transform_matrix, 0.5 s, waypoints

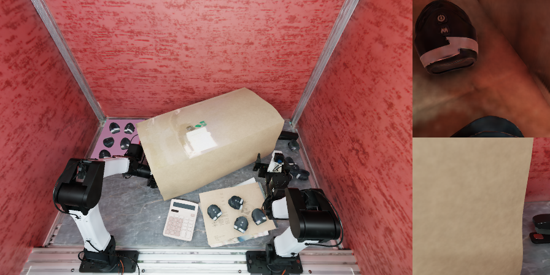R 375 -333 142, 99 -13 -5, -13 -99 -2, 91. L 323 115 57, 2 -87 -49, -100 -4 3, 57. Camera -122 -45 878, 64 -1 -77, 0 -100 1
right matrix: 0.043 -0.129 0.991 0.375 -0.028 -0.991 -0.127 -0.333 0.999 -0.022 -0.046 0.142; gripper: 0.091
left matrix: 0.046 -0.999 0.025 0.323 -0.488 -0.044 -0.872 0.115 0.872 0.028 -0.489 0.057; gripper: 0.057

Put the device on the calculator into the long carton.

left matrix: 0.011 -1.000 -0.019 0.340 -0.488 0.011 -0.873 0.053 0.873 0.019 -0.488 0.048; gripper: 0.016
